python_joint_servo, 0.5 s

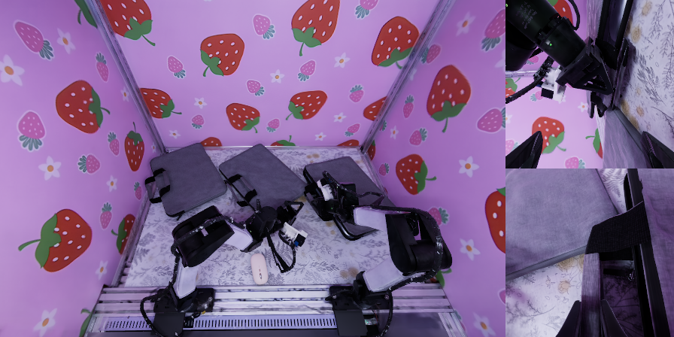R joints 5 90 36 7 -22 -1, 360 -213 55, 58 42 -70, 34 -90 -26, 19. L joints -55 111 44 54 3 91, 283 -109 116, 52 -82 -23, -12 19 -97, 92. Camera -123 63 879, 64 0 -77, -1 -100 -1
right.servo_j([0.086, 1.579, 0.624, 0.117, -0.377, -0.026])
right.gripper.move(0.019)
left.servo_j([-0.957, 1.939, 0.766, 0.945, 0.049, 1.591])
left.gripper.move(0.092)

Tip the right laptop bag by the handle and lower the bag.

right.servo_j([0.037, 1.647, 0.627, 0.169, -0.528, 0.065])
right.gripper.move(0.042)
left.gripper.move(0.093)
